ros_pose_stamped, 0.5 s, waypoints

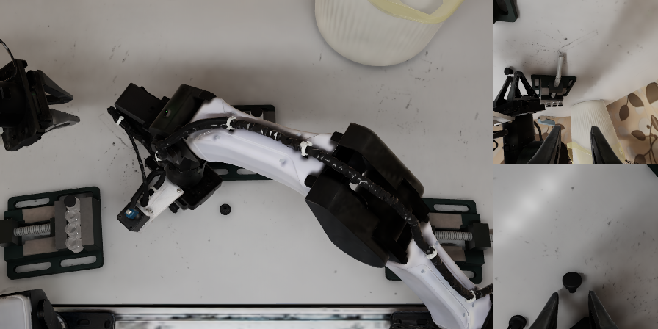R 213 114 23, -17 17 -97, 68 73 1, 28. L 297 259 168, 30 -51 -81, 94 31 16, 28. Camera -34 3 878, 33 1 -94, 0 -100 -1
right_pose: {position: {x: 0.2127, y: 0.1144, z: 0.0226}, orientation: {x: -0.365, y: -0.923, z: -0.049, w: 0.109}}
right_gripper: {position: 0.0280}
left_pose: {position: {x: 0.2973, y: 0.2592, z: 0.1677}, orientation: {x: 0.576, y: 0.756, z: -0.116, w: 0.289}}
left_gripper: {position: 0.0279}

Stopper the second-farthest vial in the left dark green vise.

right_pose: {position: {x: 0.2112, y: 0.1130, z: 0.0166}, orientation: {x: -0.367, y: -0.923, z: -0.042, w: 0.110}}
right_gripper: {position: 0.0283}
left_pose: {position: {x: 0.2973, y: 0.2594, z: 0.1678}, orientation: {x: 0.577, y: 0.756, z: -0.115, w: 0.289}}
left_gripper: {position: 0.0284}
